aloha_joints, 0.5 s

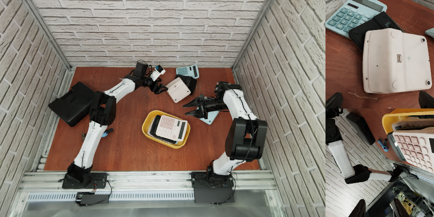R joints -6 93 71 -77 -66 28, 278 -177 214, 3 92 -40, -63 -29 -72, 37. L joints -25 153 128 -18 39 17, 544 -71 63, 24 -82 -53, -89 -40 21, 93. Camera -122 -48 911, 50 -2 -86, -1 -100 2
[-0.436, 2.665, 2.233, -0.313, 0.687, 0.288, 1.00, -0.100, 1.624, 1.239, -1.347, -1.156, 0.485, 0.40]

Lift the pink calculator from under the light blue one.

[-0.436, 2.665, 2.233, -0.313, 0.694, 0.289, 1.00, 0.026, 1.744, 1.656, -1.509, -1.121, 1.287, 0.48]
